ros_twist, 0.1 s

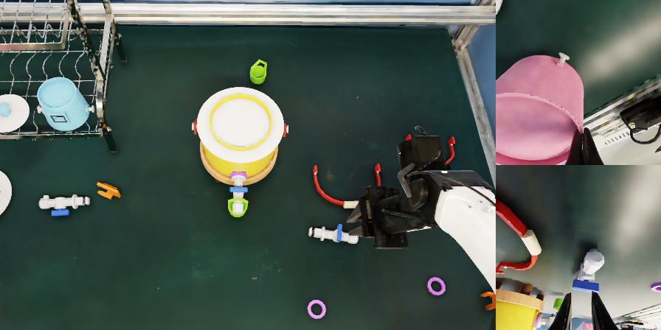R 253 -237 63, 11 40 -91, -99 -3 -13, 20. L 134 437 117, -3 -3 -100, -58 -81 4, 3. Camera -4 4 866, 43 -6 -90, -3 -100 5

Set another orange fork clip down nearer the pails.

right_twist: {linear: {x: 0.044, y: 0.069, z: 0.033}, angular: {x: -0.06, y: -0.44, z: 0.58}}
right_gripper: {position: 0.020}
left_twist: {linear: {x: 0.000, y: 0.000, z: 0.000}, angular: {x: 0.00, y: 0.00, z: 0.00}}
left_gripper: {position: 0.000}
